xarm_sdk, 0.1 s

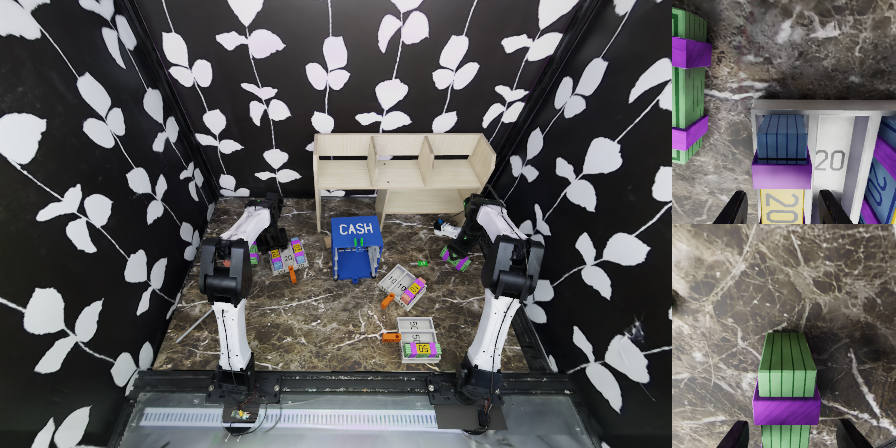R 424 -385 54, 2 0 -100, 71 -70 1, 55. L 417 273 64, 9 5 -99, 33 -94 -1, 44. Camera -134 55 883, 64 0 -77, 1 -100 1
right.set_servo_cartesian([424.2, -384.7, 54.1, 179.3, -0.9, 45.2])
right.set_gripper_position(503)
left.set_servo_cartesian([417.4, 273.2, 63.5, -179.1, -6.1, 19.1])
left.set_gripper_position(397)

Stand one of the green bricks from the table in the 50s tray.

right.set_servo_cartesian([419.7, -386.6, 45.6, 180.0, 0.3, 44.7])
right.set_gripper_position(513)
left.set_servo_cartesian([414.5, 273.8, 82.2, -179.4, -6.7, 19.2])
left.set_gripper_position(399)
